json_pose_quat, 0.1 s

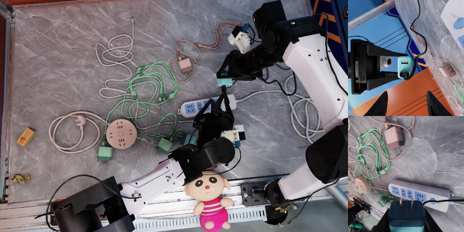R 365 -174 137, 0 49 -87, -1 -87 -49, 40. L 289 -137 145, 91 -35 -21, -1 49 -87, 53. Camera 139 5 768, 18 -2 -98, -9 -100 0
{"right": {"position": [0.365, -0.174, 0.137], "rotation": [0.255, -0.967, 0.004, 0.002], "gripper": 0.040}, "left": {"position": [0.289, -0.137, 0.145], "rotation": [0.465, -0.280, 0.726, -0.423], "gripper": 0.053}}

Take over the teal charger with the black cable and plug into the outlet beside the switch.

{"right": {"gripper": 0.000}, "left": {"position": [0.294, -0.147, 0.140], "rotation": [0.469, -0.263, 0.734, -0.415]}}
